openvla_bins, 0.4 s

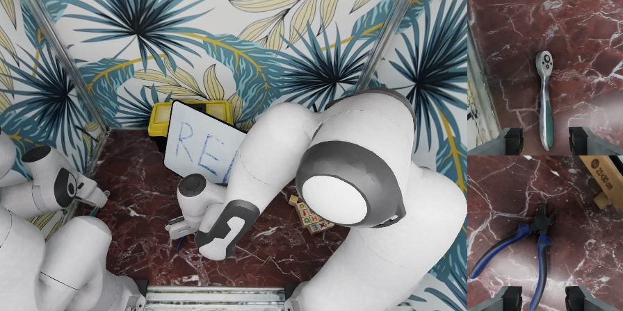R -105 245 814, -2 62 79, 93 -29 24, 34. L -528 163 869, -2 60 80, 96 25 -16, 38. Camera 882, 2 -62 -79

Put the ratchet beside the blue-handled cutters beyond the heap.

129 129 128 128 128 129 115 128 128 128 127 129 128 135
